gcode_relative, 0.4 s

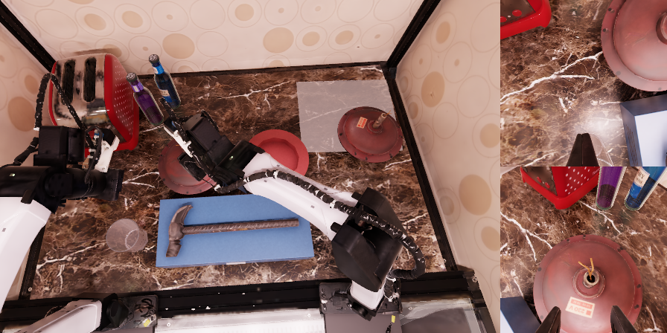R 361 95 166, 47 52 -71, 74 -67 0, 44. L 293 271 175, 35 -8 -93, -21 -98 0, 0. Camera 47 -44 800, 39 -1 -92, -6 -100 -2

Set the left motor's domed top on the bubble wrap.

T1 G91 G1 X15.0 Y8.0 Z-25.6 A0.3 B0.3 C-0.7 S44.7
